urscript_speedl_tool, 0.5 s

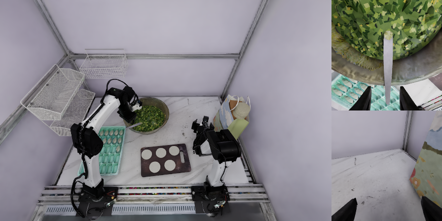R 263 793 546, 32 19 93, 95 -2 -32, 93. L -220 710 501, 6 100 6, 77 -1 -63, 36. Camera 876, 0 77 64, 100 0 0

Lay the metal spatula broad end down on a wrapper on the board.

speedl(in_tool([0.000, 0.000, 0.000, 0.00, 0.00, 0.00]), a=5) # right
rq_move(0) # right
speedl(in_tool([0.013, 0.002, 0.030, 0.00, -0.09, 0.00]), a=5) # left
rq_move(171) # left
